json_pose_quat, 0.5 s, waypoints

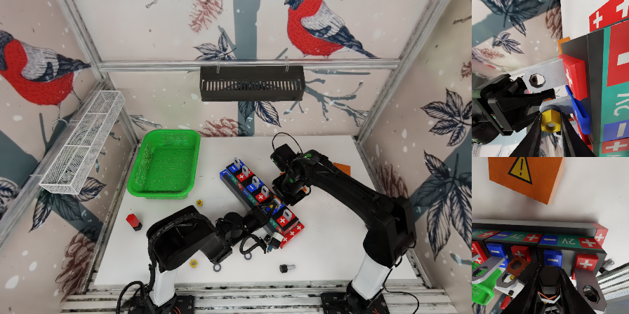R 311 -98 143, 13 12 -98, -80 -58 -17, 26. L 283 -62 138, 59 -80 0, 24 18 -95, 24. Camera -111 72 887, 64 -1 -77, -2 -100 0
{"right": {"position": [0.311, -0.098, 0.143], "rotation": [0.082, -0.889, 0.450, -0.029], "gripper": 0.026}, "left": {"position": [0.283, -0.062, 0.138], "rotation": [0.319, -0.118, 0.699, -0.629], "gripper": 0.024}}

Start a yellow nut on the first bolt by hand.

{"right": {"rotation": [0.083, -0.888, 0.451, -0.029], "gripper": 0.000}, "left": {"rotation": [0.349, -0.084, 0.704, -0.613], "gripper": 0.000}}
